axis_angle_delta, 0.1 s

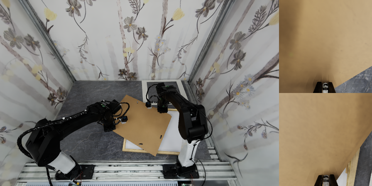R 363 -227 74, 2 -2 -100, 99 -13 2, 8. L 240 123 69, 2 -1 -100, -96 -27 -1, 8. Camera -60 -60 803, 64 -1 -77, -1 -100 1

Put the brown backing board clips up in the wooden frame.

right position: 0.8 -1.4 -1.1; rotation: 0.07 0.20 0.98 7.2; gripper: 0.0
left position: -2.8 -2.6 -0.6; rotation: 0.42 0.41 -0.81 2.0; gripper: 0.0
